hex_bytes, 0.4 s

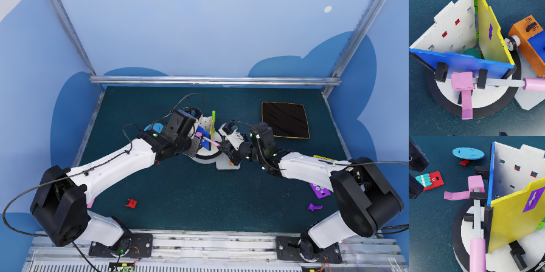R 60 714 445, -74 49 46, 54 3 84, 11. L -40 680 446, 33 76 56, 87 -2 -49, 28. Camera 847, 0 82 57, 100 0 0

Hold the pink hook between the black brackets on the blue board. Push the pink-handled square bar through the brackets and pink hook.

8247F281D7E17EF812FFF800800800800800800B2C
